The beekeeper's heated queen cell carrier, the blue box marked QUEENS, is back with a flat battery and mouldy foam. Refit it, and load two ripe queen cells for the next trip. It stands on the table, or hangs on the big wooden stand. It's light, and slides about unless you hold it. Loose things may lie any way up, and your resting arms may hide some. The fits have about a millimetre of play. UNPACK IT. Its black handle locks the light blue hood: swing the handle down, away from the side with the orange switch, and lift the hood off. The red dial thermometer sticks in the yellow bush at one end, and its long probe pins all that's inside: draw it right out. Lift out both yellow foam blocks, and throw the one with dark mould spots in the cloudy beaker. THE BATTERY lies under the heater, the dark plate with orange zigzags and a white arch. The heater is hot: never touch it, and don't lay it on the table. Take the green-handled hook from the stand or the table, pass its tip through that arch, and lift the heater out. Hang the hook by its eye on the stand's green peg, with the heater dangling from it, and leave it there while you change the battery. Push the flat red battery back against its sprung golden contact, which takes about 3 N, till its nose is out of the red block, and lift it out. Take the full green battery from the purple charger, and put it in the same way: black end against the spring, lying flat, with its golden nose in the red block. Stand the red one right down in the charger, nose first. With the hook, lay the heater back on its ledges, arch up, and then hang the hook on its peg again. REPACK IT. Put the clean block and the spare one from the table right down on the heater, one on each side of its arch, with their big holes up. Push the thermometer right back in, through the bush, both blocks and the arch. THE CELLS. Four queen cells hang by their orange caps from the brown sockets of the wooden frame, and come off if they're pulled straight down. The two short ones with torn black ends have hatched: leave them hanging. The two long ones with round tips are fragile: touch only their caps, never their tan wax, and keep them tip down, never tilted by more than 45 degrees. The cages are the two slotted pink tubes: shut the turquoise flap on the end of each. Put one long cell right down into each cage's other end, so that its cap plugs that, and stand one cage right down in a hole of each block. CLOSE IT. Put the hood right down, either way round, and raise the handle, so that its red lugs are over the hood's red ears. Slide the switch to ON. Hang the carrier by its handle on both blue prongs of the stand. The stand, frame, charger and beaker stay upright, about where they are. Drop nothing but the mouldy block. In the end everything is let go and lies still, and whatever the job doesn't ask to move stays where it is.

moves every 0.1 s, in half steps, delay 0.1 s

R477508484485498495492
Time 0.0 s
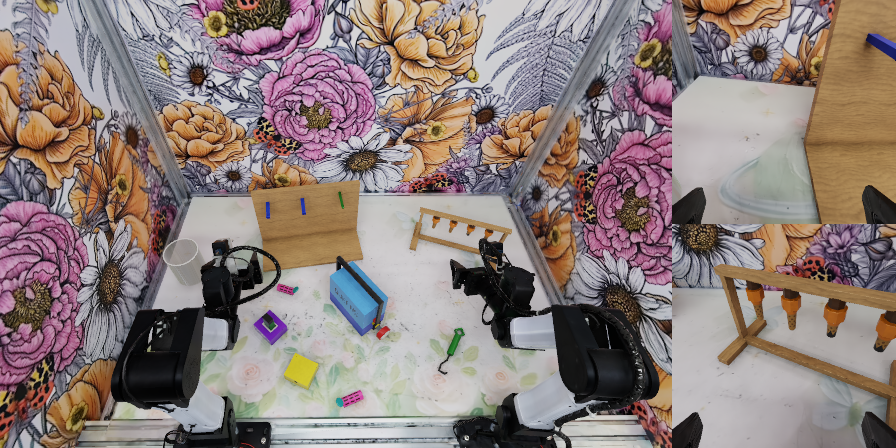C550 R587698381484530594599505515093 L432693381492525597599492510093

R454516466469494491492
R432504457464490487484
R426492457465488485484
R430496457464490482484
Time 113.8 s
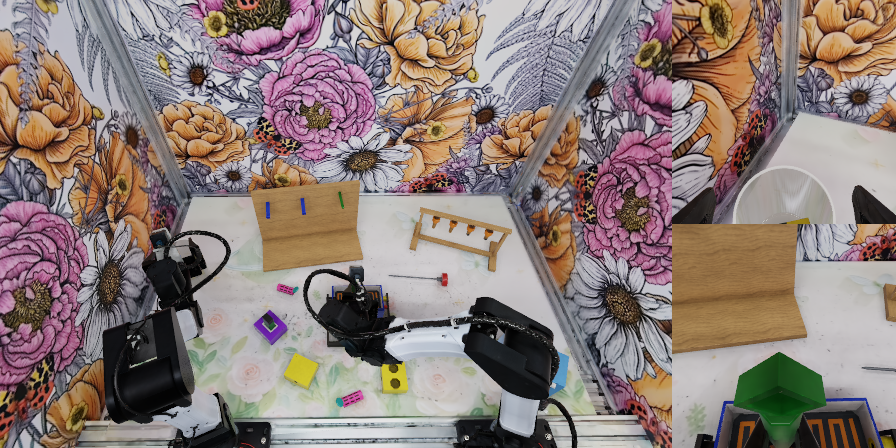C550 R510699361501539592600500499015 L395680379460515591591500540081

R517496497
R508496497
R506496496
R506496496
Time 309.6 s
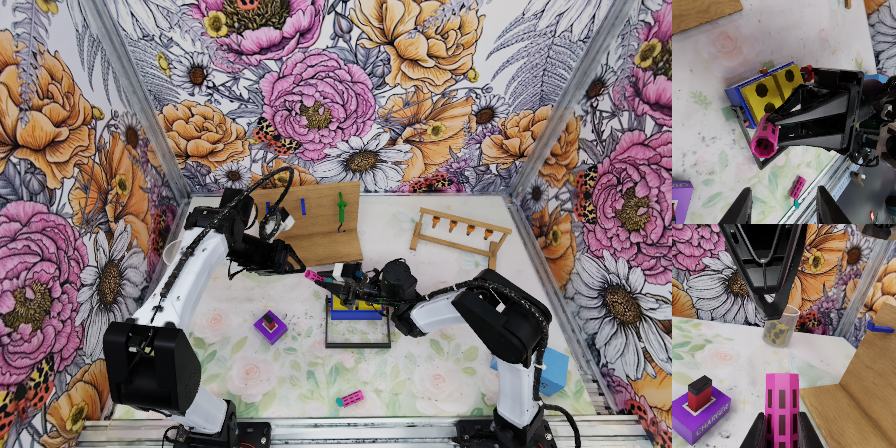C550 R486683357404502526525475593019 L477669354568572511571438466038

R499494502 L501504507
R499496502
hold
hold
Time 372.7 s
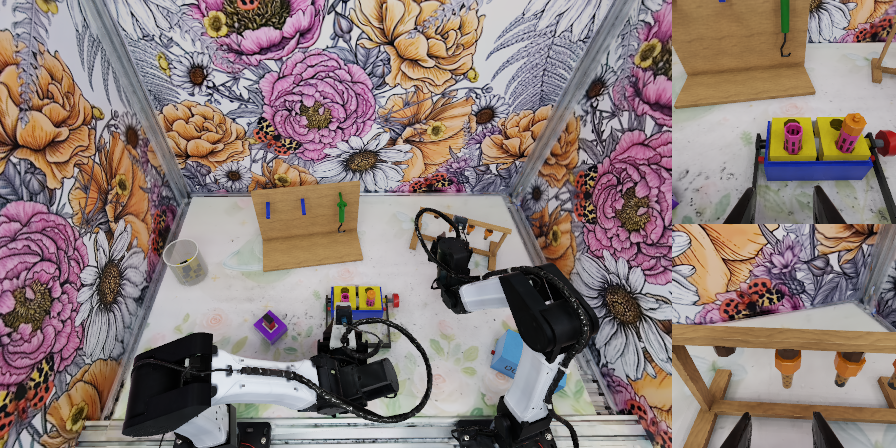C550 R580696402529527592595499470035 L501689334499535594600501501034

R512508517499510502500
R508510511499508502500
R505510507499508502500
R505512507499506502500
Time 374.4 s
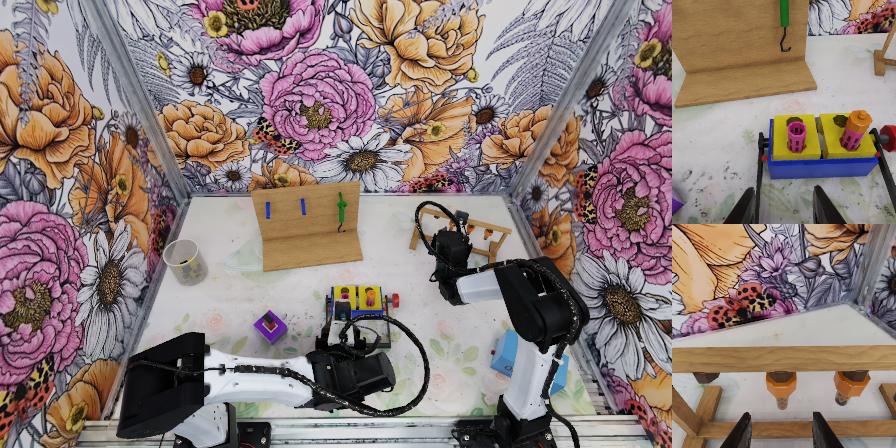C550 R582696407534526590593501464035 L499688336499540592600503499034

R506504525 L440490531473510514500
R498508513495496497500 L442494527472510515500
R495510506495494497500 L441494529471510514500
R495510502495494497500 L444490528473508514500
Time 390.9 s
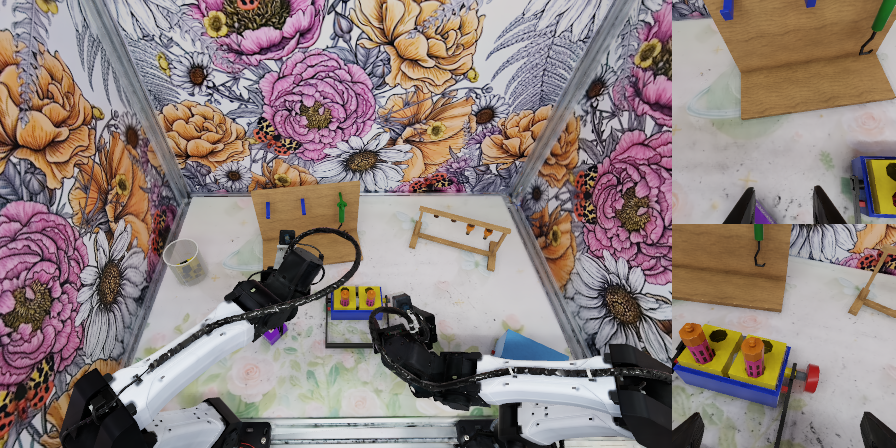C550 R532689338483542589597491523092 L470675356491565575600509504034

R570538470472464475500
R570534466471458477500
R566542457466448474500
R572548453464442469500
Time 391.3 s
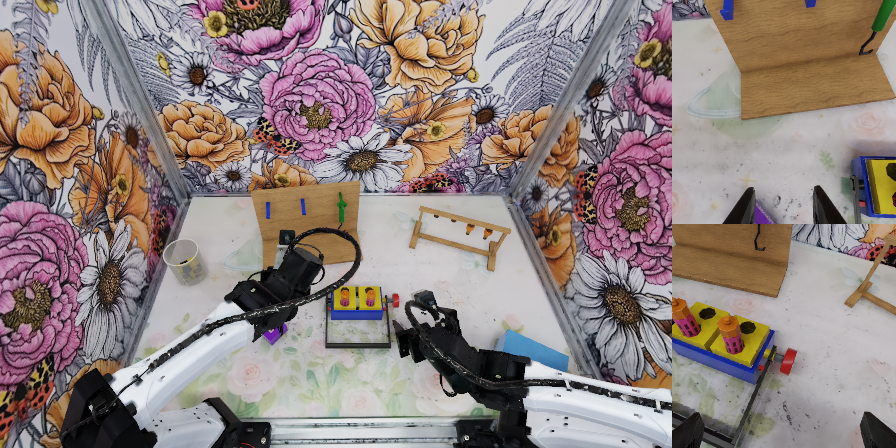C550 R544688336474550583593490535092 L470675356491565575600509504034

R567548446464434469500
R558550437461428470500
R550546431459422475500
R543532427461422481500
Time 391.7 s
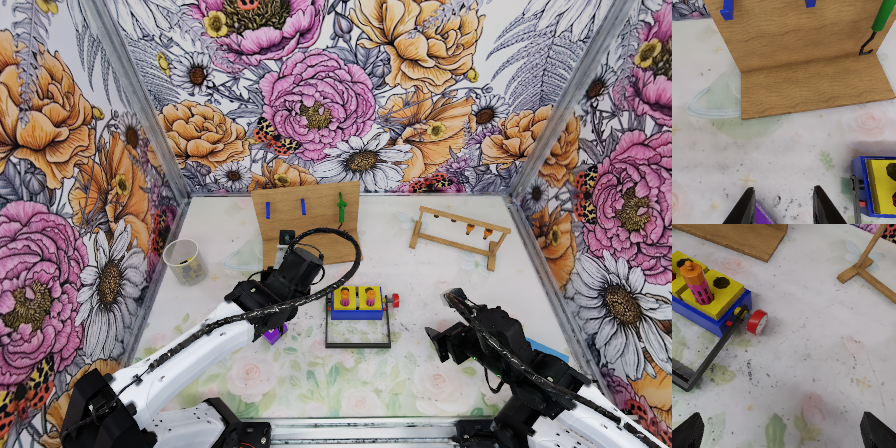C550 R561690333469563571586487549092 L470675356491565575600509504034

R535520424463422489500
R508516430470428497500
R509516442476434499500
R520510454485440499500
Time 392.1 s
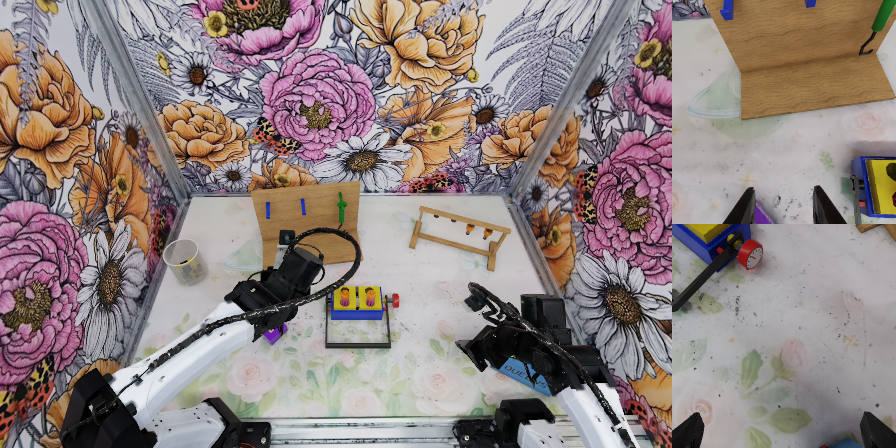C550 R574692328466578552574488566092 L470675356491565575600509504034

R545502468490450497500
R523498476496456500500
R521500475496456503500
R530502475496458504500
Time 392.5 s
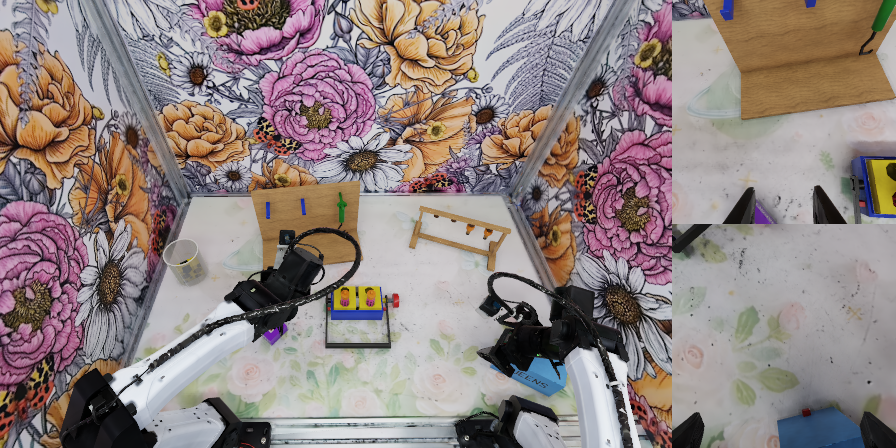C550 R584694324464584540563490577092 L470675356491565575600509504034

R554502480494466504500
R532504485496468507500
R529504486498472508500
R529504486499480506500
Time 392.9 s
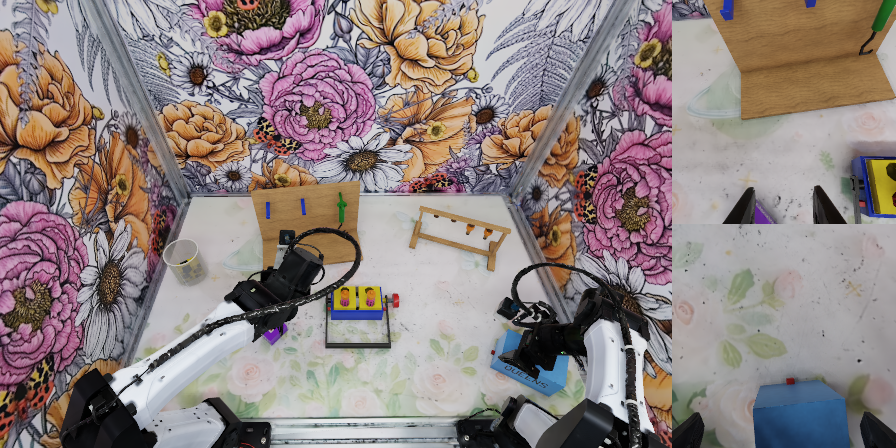C550 R595695323463587532555492583092 L470675356491565575600509504034

R538502492496488507500
R530506493496490509500
R520504492495492511500
R511504492496494512500
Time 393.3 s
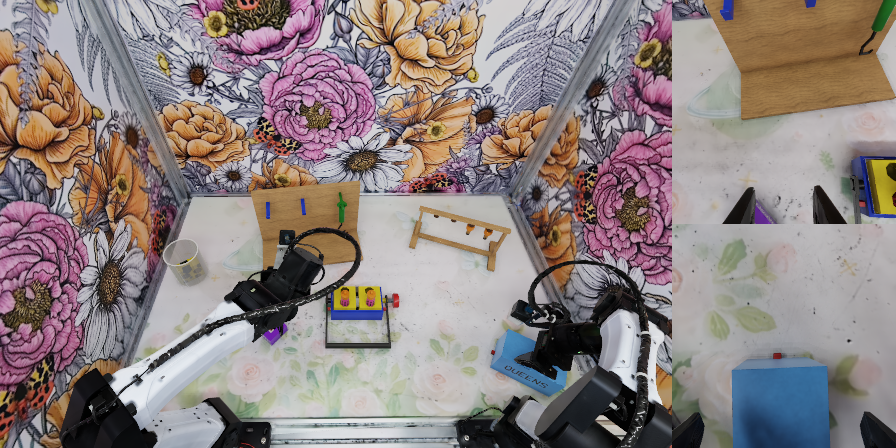C550 R604696323465589530551492585092 L470675356491565575600509504034

R500508491496494513500
R492512489495494515500
R489516490494496517500
R489516490493498519500
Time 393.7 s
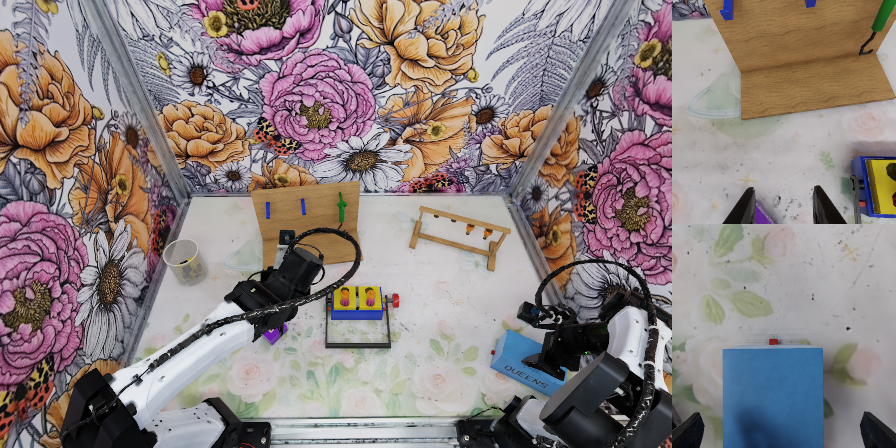C550 R607697322465589527550493586092 L470675356491565575600509504034

R489518490495498520500
R488518492496498518500
R485512495497498516500
R482508496499498515500
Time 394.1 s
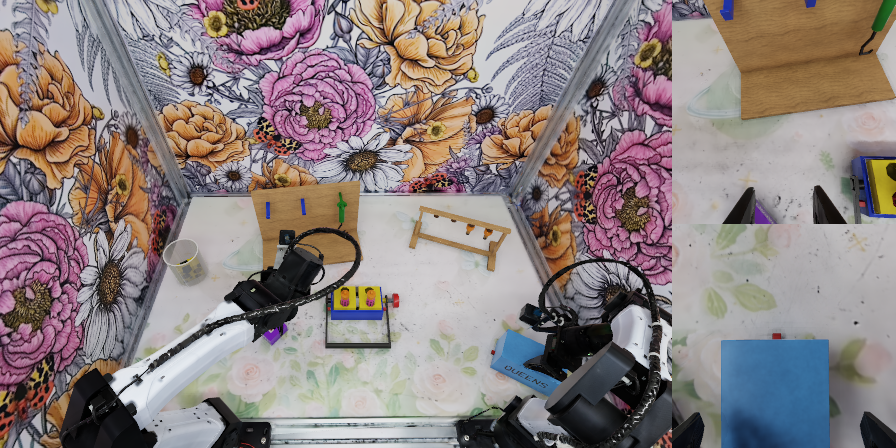C550 R608699322463589525550496587092 L470675356491565575600509504034

R480506495499500515500
R478506494498500517500
R478506494498500517500
R478506494498500517500
R478504494499500515500
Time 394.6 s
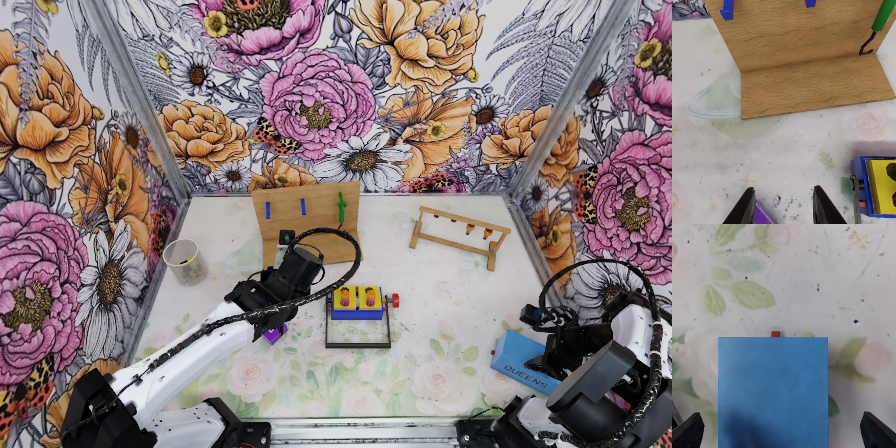C550 R609700321463589525549497587092 L470675356491565575600509504034

R478500496500500513500
R481498497499500511500
R489498499501500507500
R494498499
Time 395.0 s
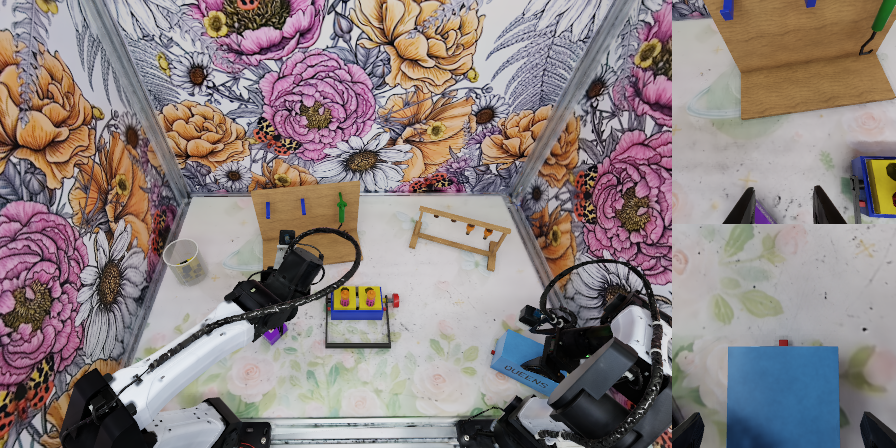C550 R607700321458587524549499587092 L470675356491565575600509504034

hold
hold
hold
hold
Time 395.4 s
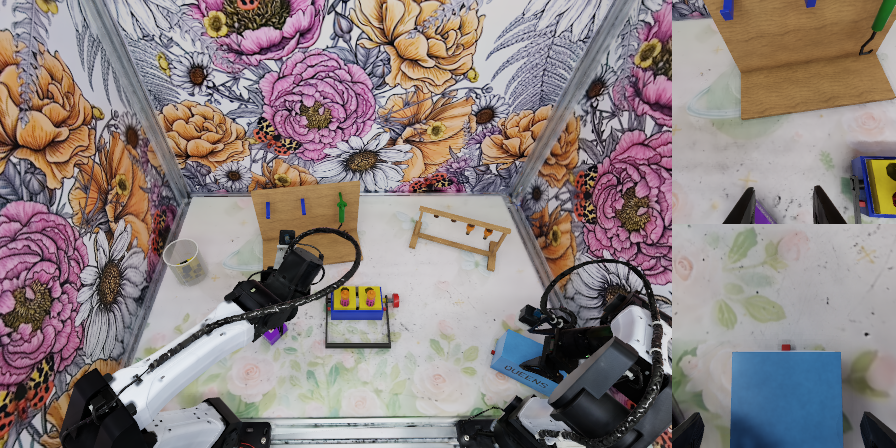C550 R606700321457587525549500587092 L470675356491565575600509504034

R505520509502502496500
R506538519505502494500
R503550521504502493500
R500550522503502495500
R500538518
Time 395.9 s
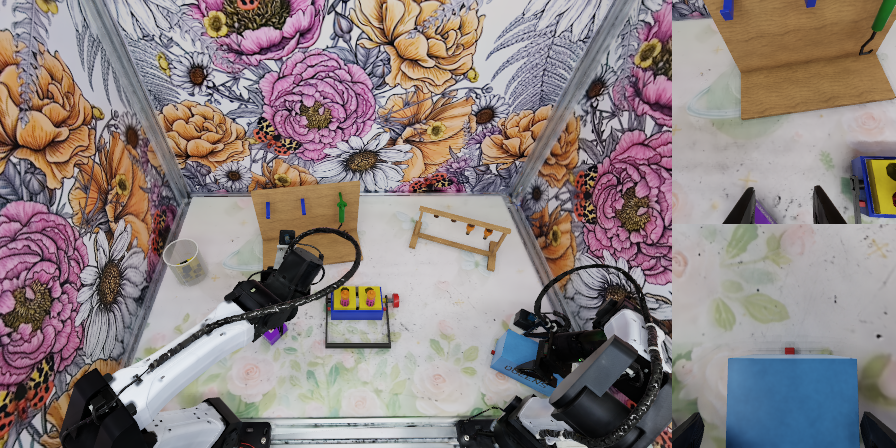C550 R604705321456587524549501587092 L470675356491565575600509504034

R500530513502502496500
R505518513
R506510514
R507504512
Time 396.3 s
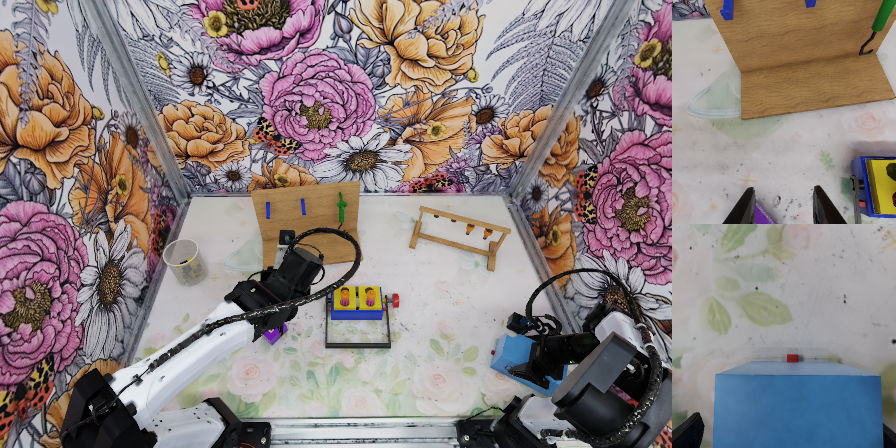C550 R603710321456587523549501587092 L470675356491565575600509504034

R505502512
R504502511501502498492
R505502509501502498492
R504502506501502498484
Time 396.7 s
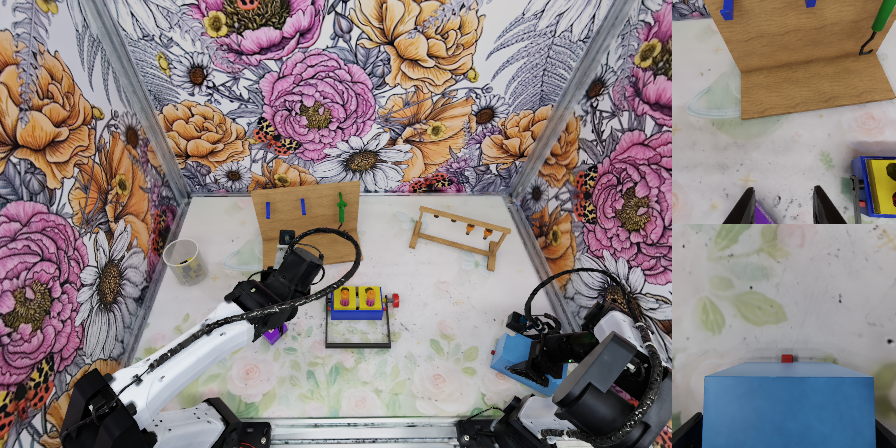C550 R604710322457587524549500587087 L470675356491565575600509504034

R503500504503502499484
R502500501503500499484
R500500500500500500484
R500500500500500500492
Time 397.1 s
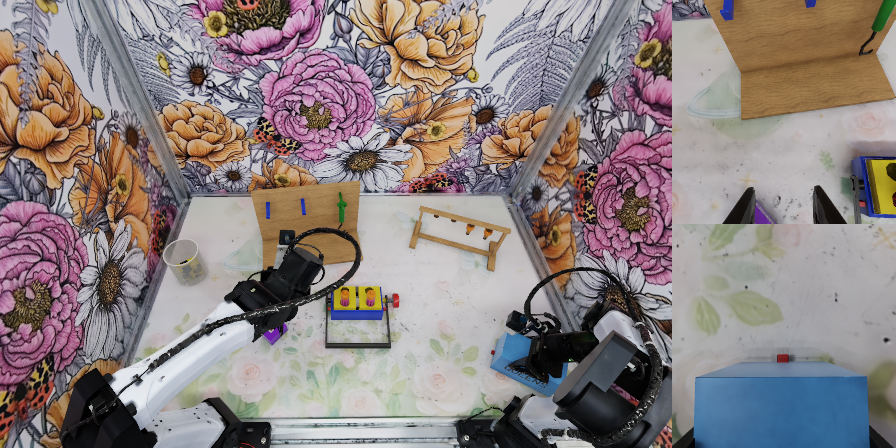C550 R604710323457587525550500587076 L470675356491565575600509504034

R500500500500500500492
R494476495496504504492
R487452491491508509490
R471428499491510509490
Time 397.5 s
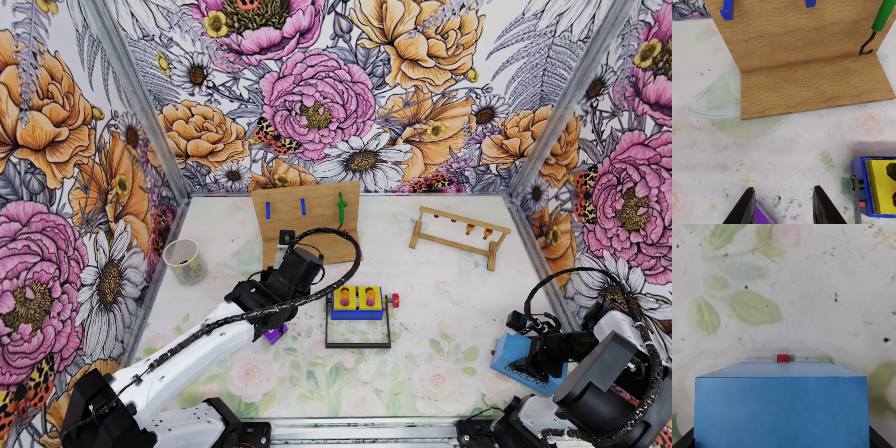C550 R604710322457587524550501586076 L470675356491565575600509504034

R458412508492510507490
R431400517494504504490
R415394523493502505490
R407390530494500504490
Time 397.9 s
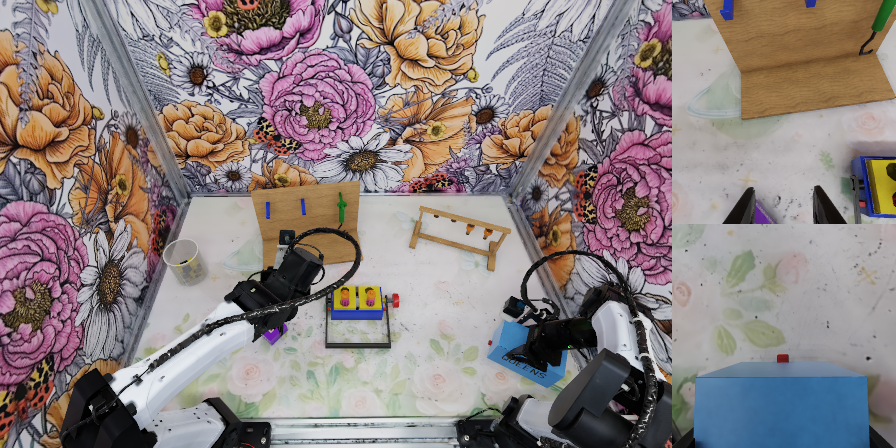C550 R597698326457587523550502587076 L470675356491565576600509504034

R407390535496502503490
R401398543499498502490
R397404547502494501490
R405428543502492501490
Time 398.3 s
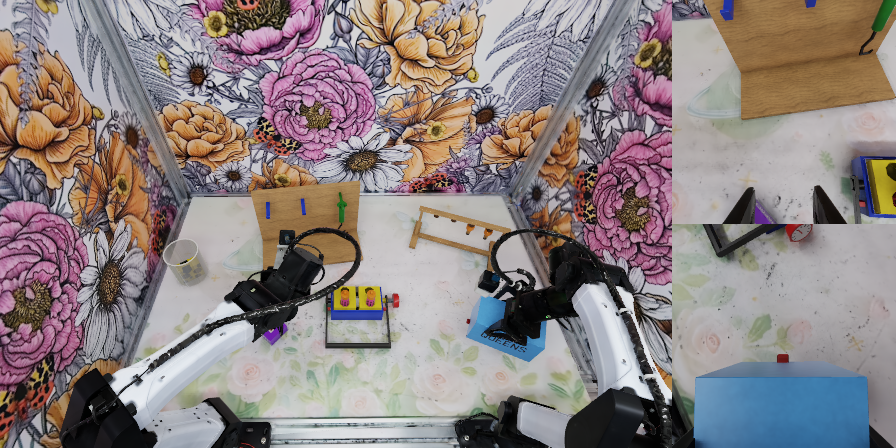C550 R580682333455587520541500591076 L470675356491565576600509504034

R418452540500494500490
R429472536498494499490
R450480533502496496490
R448478541506494496490
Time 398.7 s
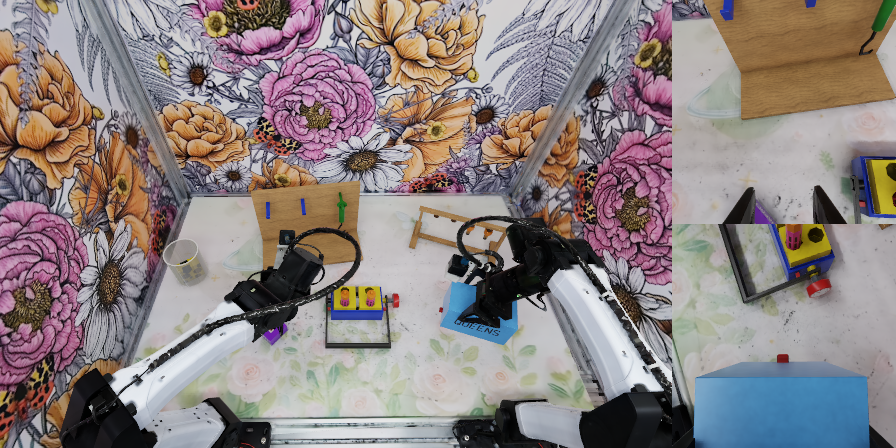C550 R565675336452587513531504595076 L470675356491565576600509504034

R443478543509490495490
R427476549510484498490
R447478543510490498490
R447480545512492499490
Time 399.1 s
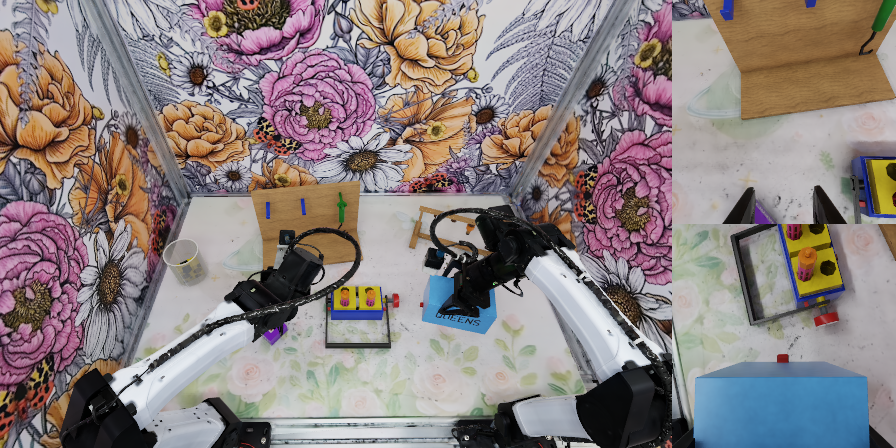C550 R554674340451587507522505597076 L470675356491565576600509504034

R439480546512492499490
R423478551512488499490
R441480547512492499490
R441484547512494499490
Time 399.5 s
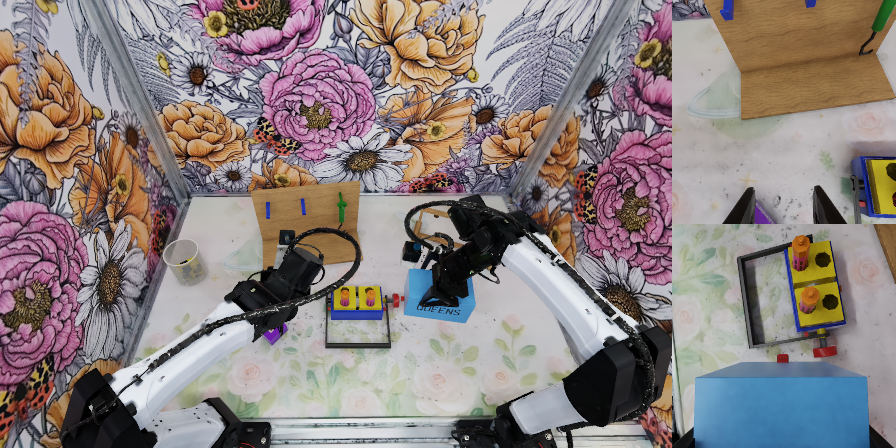C550 R543673344451587503515505599076 L470675356491565576600509504034

R438486545510494498490
R420486550510492498490
R440488544512494499490
R443488543513496500490
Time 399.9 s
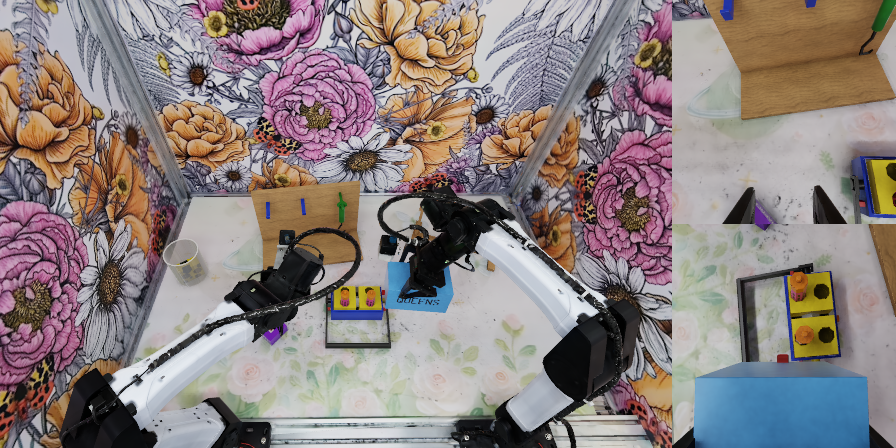C550 R533673348451587499508505599076 L470675356491565576600509504034

R445486544513496500490
R437484547514494503490
R440488544513494502490
R455490538513498502490
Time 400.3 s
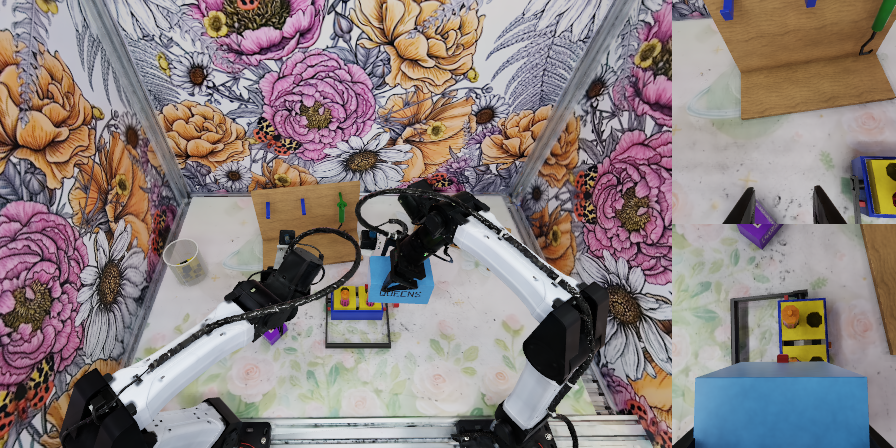C550 R523673352451587498504504600076 L470675356491565576600509504034

R466494532511500501490
R473498527511500501490
R478502527511500501490
R480502528511500501490
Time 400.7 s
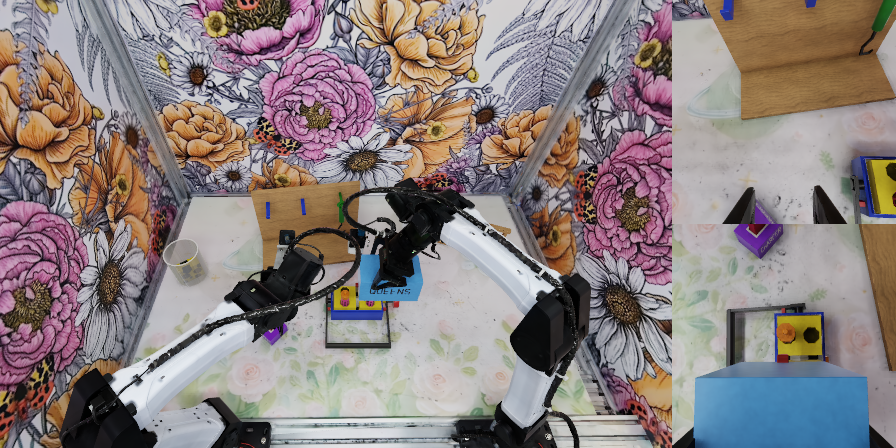C550 R519674354451587497502505600076 L470675356491565576600509504034

R480500528513500502490
R480500528513500502490
R478500527513500502490
R480500526511500501490
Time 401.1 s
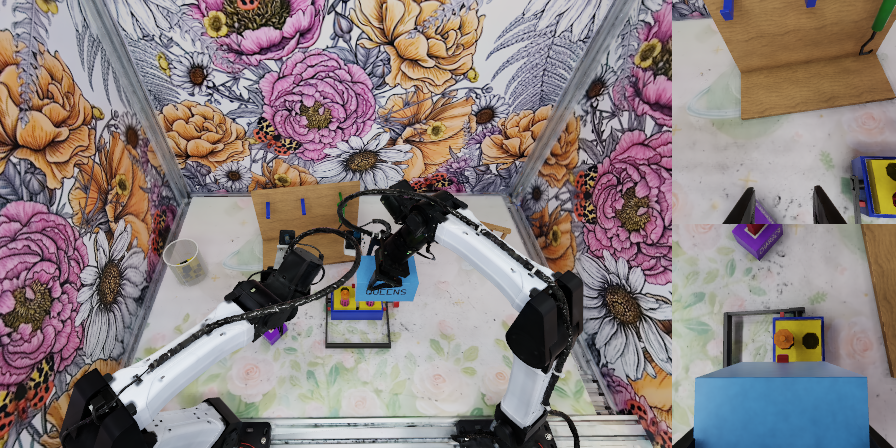C550 R517676354451587497501504600076 L470675356491565576600509504034

R485496526511502501490
R490492524511502501490
R492488525513502502490
R491486522513502502490
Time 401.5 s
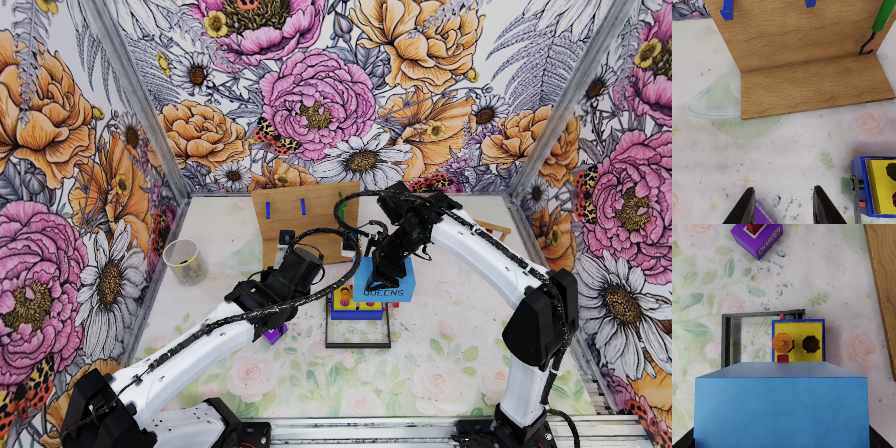C550 R516678355451587496501505600076 L470675356491565576600509504034

R491486522513502502490
R492488521511502501490
R496492513506500501490
R498500508
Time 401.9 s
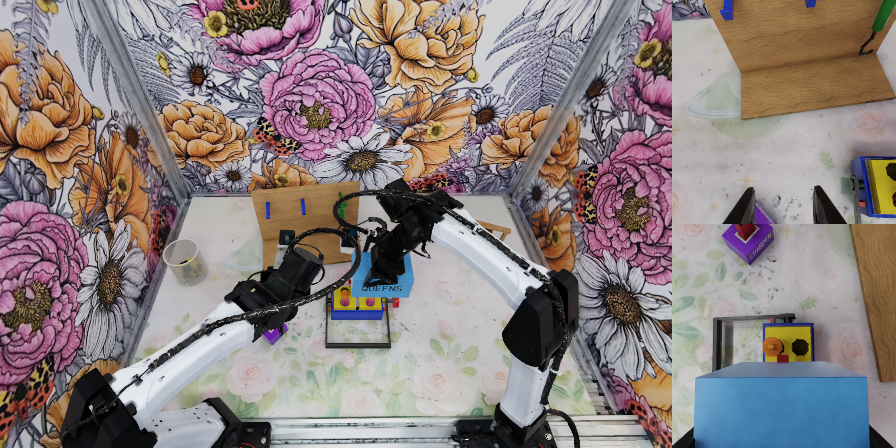C550 R515676357450587500502501600076 L470675356491565576600509504034

hold
hold
hold
hold
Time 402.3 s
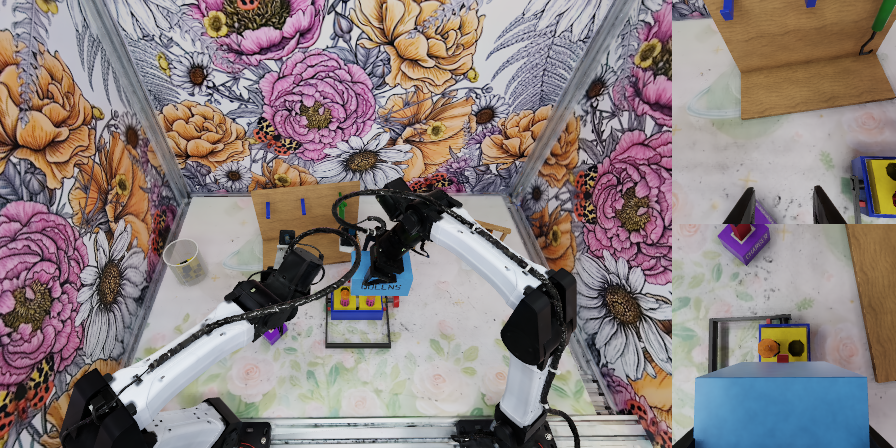C550 R515676358450587501502500600076 L470675356491565576600509504034

hold
R474500503500502500490
R447502507
R422508513505500503490
R414514516506498505490
R444536515506500505490
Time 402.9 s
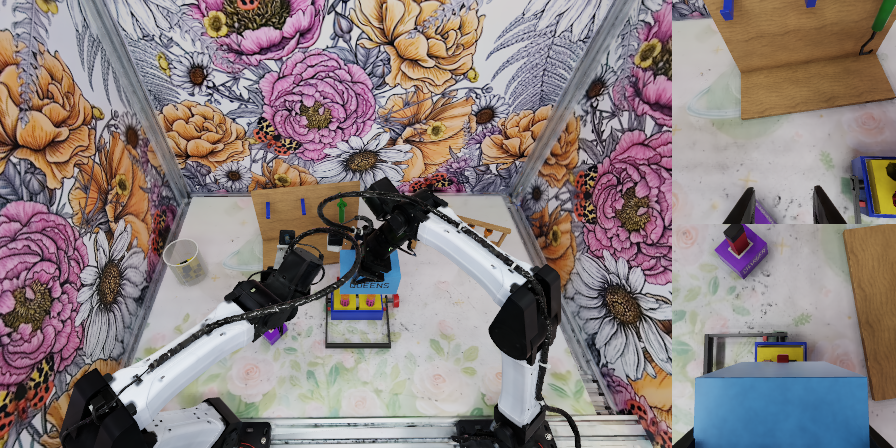C550 R506677359450587501500499600076 L470675356491565576600509504034

R471550514504504504490
R491562513504504504490
R496566512504504504490
R506564501508504502490
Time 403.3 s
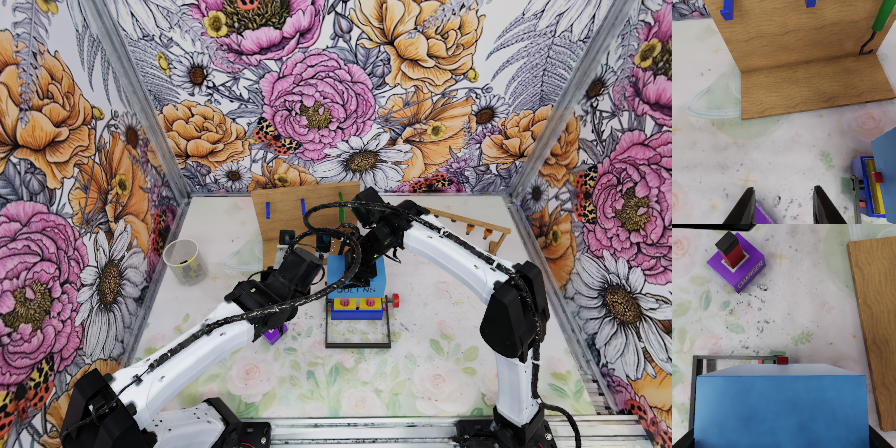C550 R500683359447585502500497600076 L470675356491565576600509504034

R515576492507502499490
R516588490501502494490
R515600492495500488490
R517600493490500484490
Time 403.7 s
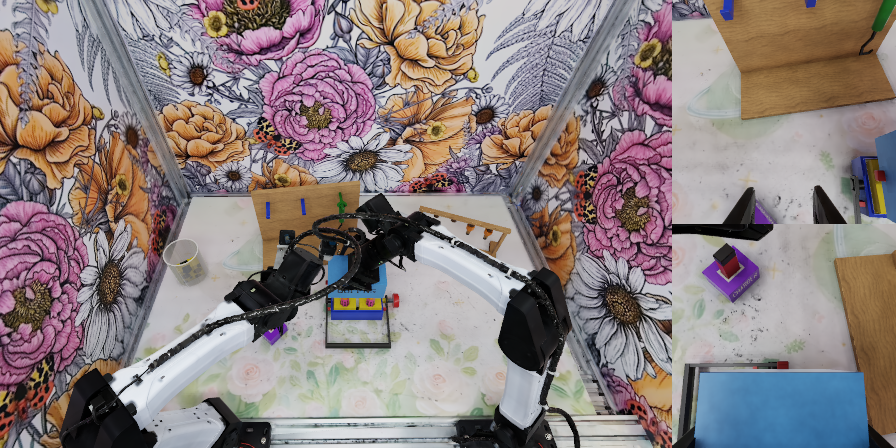C550 R500682359441580508501490600076 L470675356491565576600509504034

R520600492490502479490
R521602493488502479490
R521602493489502477490
R527602491487502476490
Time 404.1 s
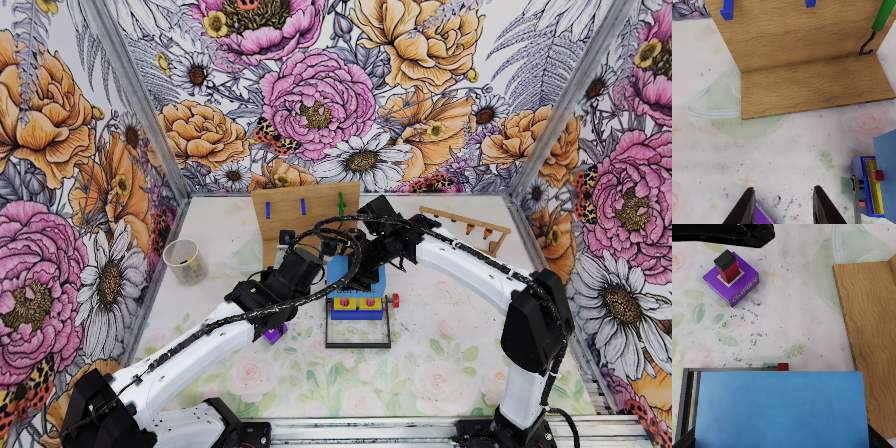C550 R500682359439579509501490599076 L470675356491565576600509504034

R531602491487504476490
R531602491487504476490
R531602491487504476490
R531602491487502476490
